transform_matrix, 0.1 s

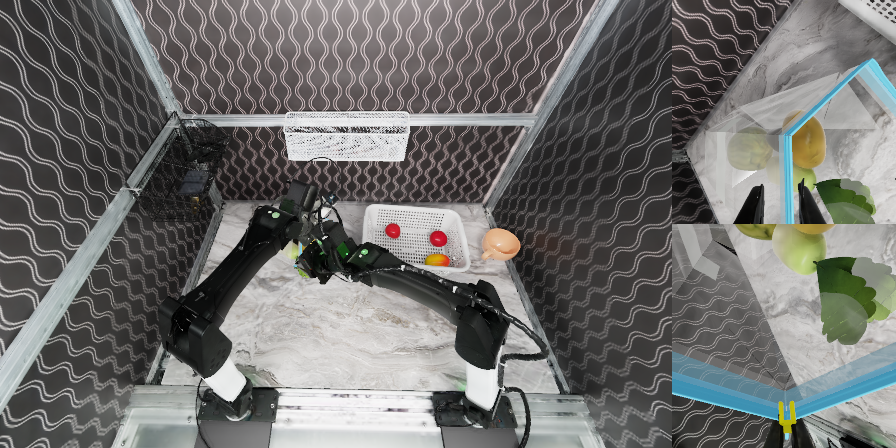R 312 155 215, 31 71 -63, -41 -49 -77, 7. L 412 138 271, 66 -7 -75, -59 -66 -46, 21. Camera -97 38 884, 64 2 -77, 2 -100 -1
right matrix: 0.857 -0.409 0.313 0.312 -0.496 -0.493 0.715 0.155 -0.138 -0.768 -0.625 0.215; gripper: 0.007
left matrix: 0.465 -0.592 0.659 0.412 -0.744 -0.665 -0.072 0.138 0.481 -0.456 -0.749 0.271; gripper: 0.021

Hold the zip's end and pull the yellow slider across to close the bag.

right gripper: 0.000
left matrix: 0.459 -0.585 0.668 0.404 -0.741 -0.667 -0.075 0.138 0.489 -0.461 -0.740 0.282; gripper: 0.022
